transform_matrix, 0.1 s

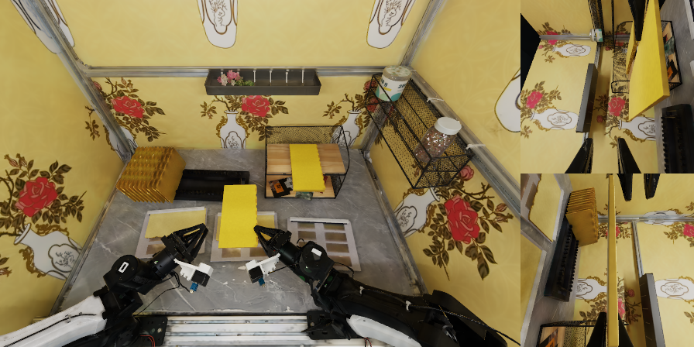R 216 -70 190, 67 74 -1, 3 -2 100, 4. L 203 83 229, 67 -73 10, 6 -8 -100, 21. Camera -76 -70 799, 64 -1 -77, -3 -100 -1
right matrix: -0.741 0.029 0.671 0.216 0.671 -0.017 0.741 -0.070 0.033 0.999 -0.007 0.190; gripper: 0.004
left matrix: -0.736 0.059 0.674 0.203 -0.677 -0.075 -0.732 0.083 0.007 -0.995 0.095 0.229; gripper: 0.021

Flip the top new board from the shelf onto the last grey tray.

right matrix: -0.690 0.284 0.665 0.216 0.618 -0.245 0.747 -0.070 0.375 0.927 -0.007 0.190; gripper: 0.000
left matrix: -0.739 -0.110 0.665 0.195 -0.669 -0.001 -0.744 0.098 0.082 -0.994 -0.073 0.193; gripper: 0.022
